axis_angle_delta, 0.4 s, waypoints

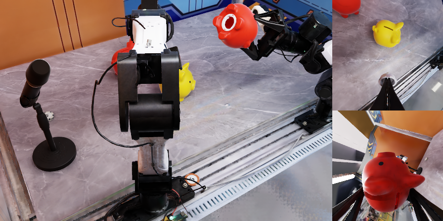R 176 -93 270, 31 89 33, 40 20 -89, 93. L 224 129 169, 23 -42 -88, -46 -84 28, 1. Camera -416 520 712, 64 -39 -66, -52 -86 0

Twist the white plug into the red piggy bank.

right position: 0.0 0.0 0.0; rotation: -0.13 -0.51 0.85 0.1; gripper: 5.3
left position: -2.7 -9.1 16.5; rotation: -0.90 -0.23 -0.38 34.2; gripper: 0.0
